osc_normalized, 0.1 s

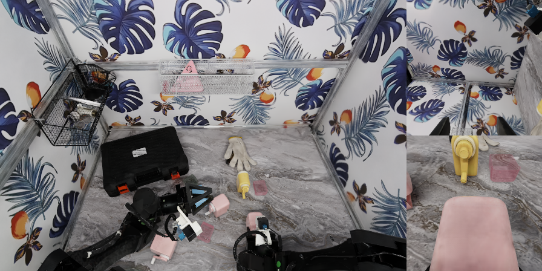R 182 -146 43, 88 0 -47, 2 -100 3, 55. L 215 35 263, 18 -98 11, 1 -11 -99, 45. Camera -96 56 872, 67 -1 -74, -2 -100 0

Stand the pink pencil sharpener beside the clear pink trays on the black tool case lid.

[0.000, -0.002, 0.005, -0.003, -0.001, 0.003, -0.71, -0.016, -0.043, 0.010, -0.052, 0.080, 0.067, -0.13]
